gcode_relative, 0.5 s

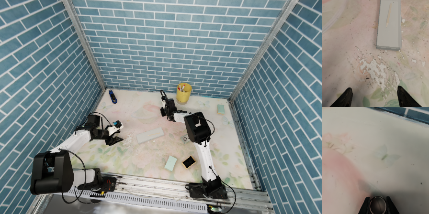R 559 -40 13, 70 36 -61, 46 -89 1, 22. L 260 227 89, 34 -61 -71, -86 -51 2, 60. Camera -122 -42 861, 64 2 -77, 5 -100 2

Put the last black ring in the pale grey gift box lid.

T1 G91 G1 X-0.4 Y-0.2 Z-0.2 A0.0 B0.0 C0.0 S18.1
T2 G91 G1 X0.0 Y0.0 Z0.0 A0.0 B0.0 C0.0 S59.7
